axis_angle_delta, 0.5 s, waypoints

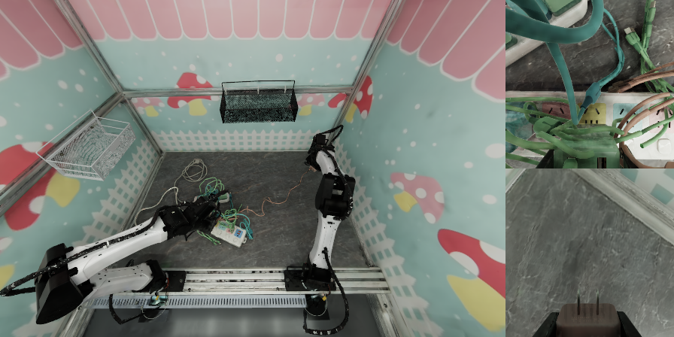R 542 -448 93, 40 -34 -85, -76 -64 -11, 40. L 214 116 96, 39 -15 -91, -40 -91 -3, 40. Camera -58 -76 795, 63 0 -77, -1 -100 0

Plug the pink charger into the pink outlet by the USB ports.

right position: 0.0 0.0 -0.1; rotation: 0.56 -0.71 -0.42 0.2; gripper: 0.0
left position: -0.1 -0.6 -0.3; rotation: -0.76 0.52 -0.39 1.5; gripper: 0.0
